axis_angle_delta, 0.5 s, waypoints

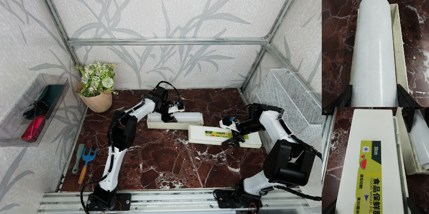R 254 -247 166, 7 71 -70, 99 -10 -1, 85. L 436 -33 80, 7 -69 -72, -99 4 -13, 60. Camera -142 66 880, 63 -1 -77, -2 -100 0

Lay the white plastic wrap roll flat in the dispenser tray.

right position: 0.0 0.0 -0.1; rotation: 0.45 -0.80 0.40 0.6; gripper: 7.3
left position: 0.0 0.0 -0.6; rotation: 0.97 -0.18 -0.14 1.8; gripper: 6.5
